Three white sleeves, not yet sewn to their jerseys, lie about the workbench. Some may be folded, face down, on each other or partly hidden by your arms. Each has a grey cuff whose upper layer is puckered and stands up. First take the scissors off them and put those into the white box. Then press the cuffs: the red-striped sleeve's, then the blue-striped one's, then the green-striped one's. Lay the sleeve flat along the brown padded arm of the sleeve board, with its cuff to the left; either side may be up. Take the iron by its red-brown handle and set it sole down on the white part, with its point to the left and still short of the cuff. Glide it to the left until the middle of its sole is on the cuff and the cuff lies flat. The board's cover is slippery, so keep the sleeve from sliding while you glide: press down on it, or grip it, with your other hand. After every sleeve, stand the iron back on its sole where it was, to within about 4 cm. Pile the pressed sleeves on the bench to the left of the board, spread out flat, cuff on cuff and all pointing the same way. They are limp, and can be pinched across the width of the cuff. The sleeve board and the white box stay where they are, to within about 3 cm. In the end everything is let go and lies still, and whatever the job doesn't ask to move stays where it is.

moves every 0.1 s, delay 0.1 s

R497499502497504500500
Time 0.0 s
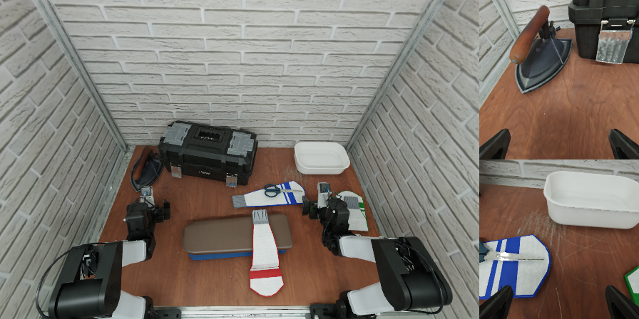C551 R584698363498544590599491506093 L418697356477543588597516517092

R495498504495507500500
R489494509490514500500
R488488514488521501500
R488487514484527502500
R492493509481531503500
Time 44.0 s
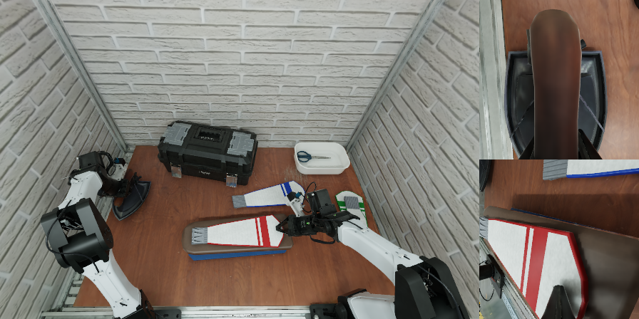C551 R539694327429569514570567527000 L390698366504594535600497497027

R502510495497500497500 L497445521517500503490
R503510496497500496500 L496445522518500503490
R503510496497500496500 L496445522518500503490
R503510496497500497500 L496446523519500503490
R503510496497500497500 L496447523519500503490
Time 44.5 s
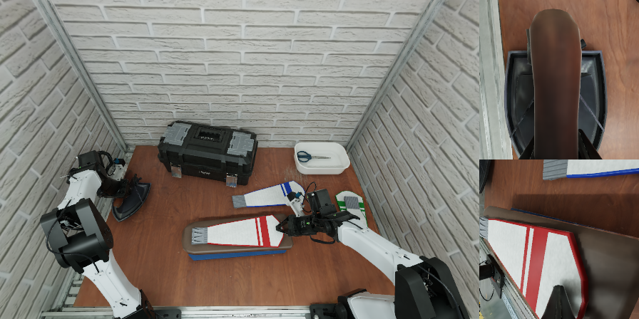C551 R539694327429569514570567527000 L391697365505594533600496497027

R502510495497500497500 L495448524519500504490
R503510496497500496500 L495449525519501505490
R503511496497500496500 L495452523518501505490
R503510496497500496500 L496458519516501505490
R503510496497500497500 L496468516513501505490
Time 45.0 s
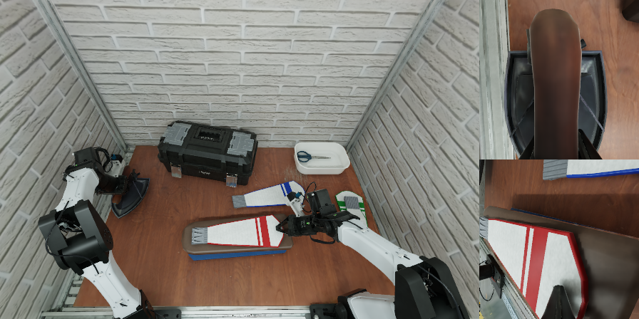C551 R539694327429569514570567527000 L390691367505592539600495498027

R503510496497500497500 L495480513510501504490
R502510495497500497500 L495492511506501503490
R503511496497500496500 L495501509503500502490
R503511496497500496500 L496504506
R503510496497500496500 L496504505
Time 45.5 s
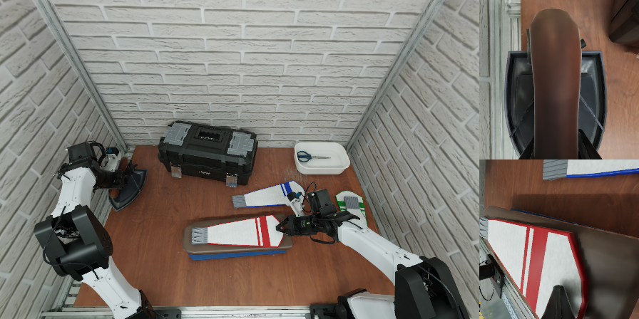C551 R539694327429569514570567527000 L390684370503588547600498497027

R503510496497500497500 L497504504
R503510496497500497500 L497504504
R502510495497500496500 L497505503
R503511496497500496500 L497505503
R503510496497500496500 L498505502
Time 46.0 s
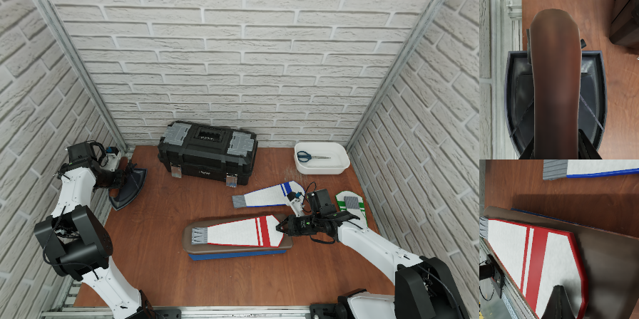C551 R539694327429569514570567527000 L390683371502588548600499497027

R502510496497500497500 L498505502
R503510495497500497500 L498505502
R503510496497500497500 L497504502
R503510496497500496500 L498504502
R503510496497500496500 L498503502
R503510496497500496500 L498500502
R503510495497500496500 L498498502
R503510496497500496500 L498498502
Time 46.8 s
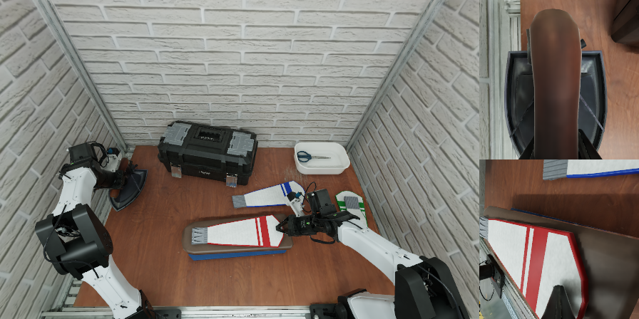C551 R539694327429569514570567527000 L389685371502588547600499498027

R503510496497500497500 L499498502
R503510496497500497500 L499498501
R503510495497500496500 L499498501
R503510496497500496500
R503511496497500496500 L499498501
R503510496497500496500 L499498501
R503510496497500496500
R503510495497500496500 L508492495501503501490
R503510495497500496500 L516486489500506501490
R503510496497500496500 L532475478500511501490
R503510496497500496500 L545463465499515501490
R503510496497500496500 L562453454498520500490
R503510495497500496500 L574448446497523499490
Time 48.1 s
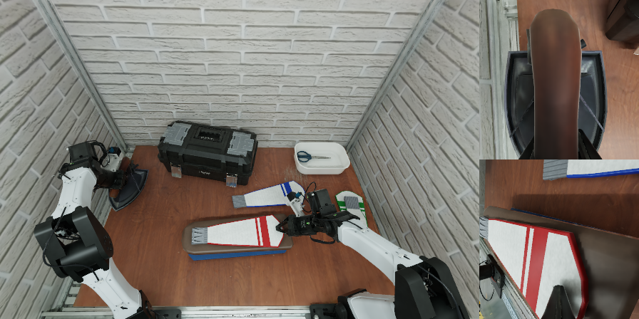C551 R539694327429569514570567527000 L393680368503588547600501492027

R503510495497500496500 L582458445496528498490
R503510495497500496500 L585473445494531496490
R503510496497500496500 L584494448492533495490
R503510495497500496500 L583509452490534495490
R503510496497500496500 L579518455489535495490
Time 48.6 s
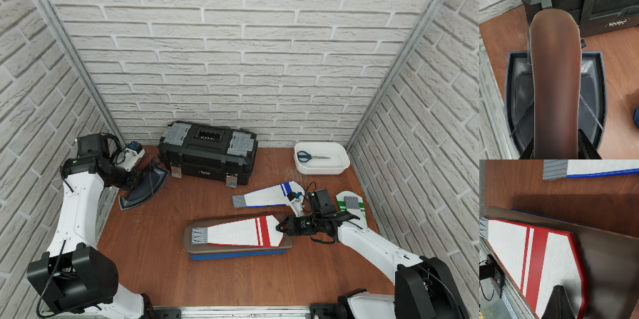C551 R539694327429569514570567527000 L422660356516587548590508456027

R503510495497500496500 L576518458490535495490
R503510495497500496500 L574515460492535495490
R503510496497500496500 L573511460493535495490
R503510496497500496500 L574508458493535495490
R503510495497500496500 L574509456492536494490
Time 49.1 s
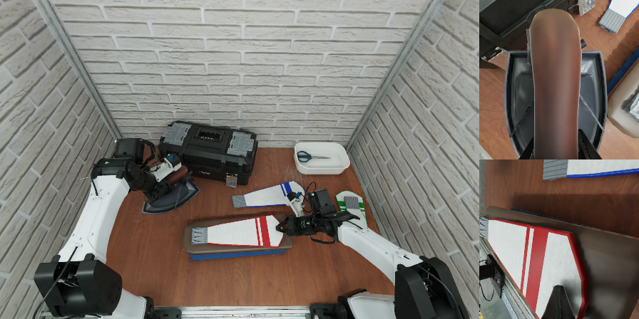C551 R539694327429569514570567527000 L448663350530589535564509424027

R503510496497500496500 L573510453490536495490
R503510496497500496500 L571510452489535495490
R503510495497500496500 L569511452488534496490
R503510495497500496500 L567511454488532496490
R503510495497500496500 L561513459487526496490
